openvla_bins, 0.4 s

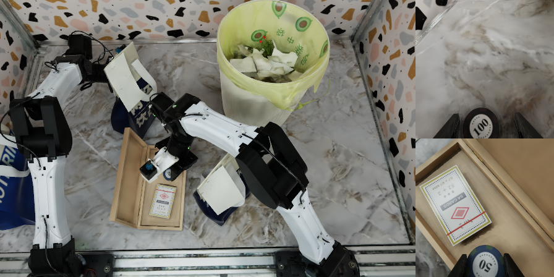R -109 95 832, -33 71 62, -73 -61 30, 38. L -240 -206 998, 76 -5 65, 39 83 -39, 56. Camera 843, -1 -42 -91

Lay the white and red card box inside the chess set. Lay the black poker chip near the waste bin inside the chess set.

128 133 138 128 128 128 94 129 133 137 126 127 130 155
